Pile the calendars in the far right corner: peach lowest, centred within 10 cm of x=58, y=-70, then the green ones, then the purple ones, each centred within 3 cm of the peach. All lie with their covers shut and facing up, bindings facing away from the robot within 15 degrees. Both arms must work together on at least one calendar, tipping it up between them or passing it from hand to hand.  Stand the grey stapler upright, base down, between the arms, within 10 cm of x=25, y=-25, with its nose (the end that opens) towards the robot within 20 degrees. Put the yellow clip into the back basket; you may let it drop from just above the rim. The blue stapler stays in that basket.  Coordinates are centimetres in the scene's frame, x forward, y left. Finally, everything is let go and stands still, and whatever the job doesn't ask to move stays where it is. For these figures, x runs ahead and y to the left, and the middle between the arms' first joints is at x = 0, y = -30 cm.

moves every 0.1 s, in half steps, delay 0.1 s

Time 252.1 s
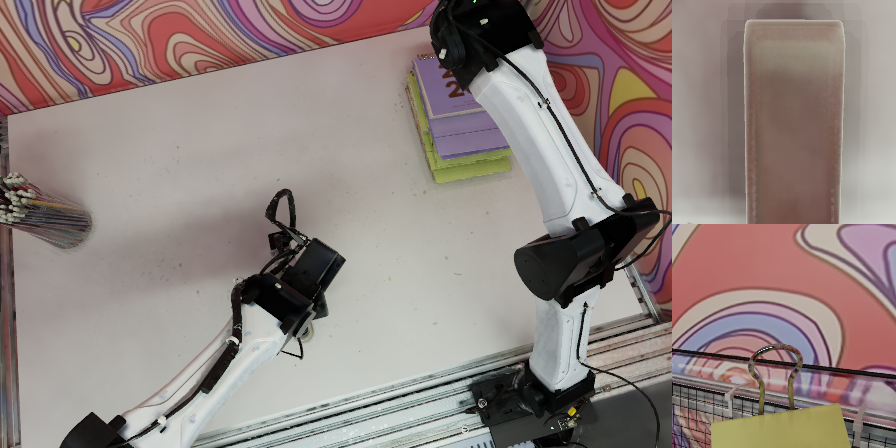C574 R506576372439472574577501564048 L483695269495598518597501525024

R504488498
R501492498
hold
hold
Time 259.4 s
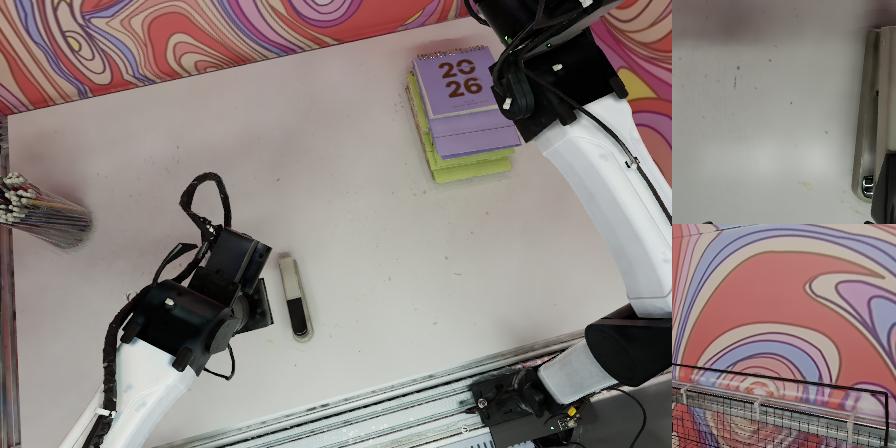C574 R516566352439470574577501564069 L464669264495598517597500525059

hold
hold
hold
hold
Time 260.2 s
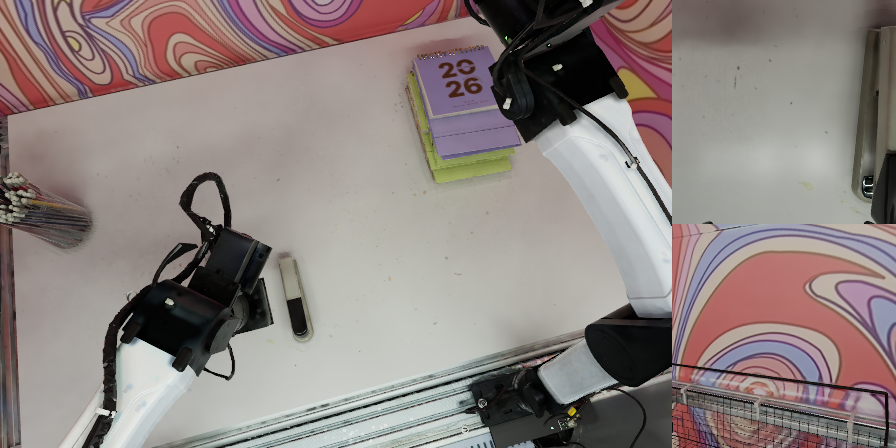C574 R516566352439470574577501564069 L464669264495598517597500525059

done
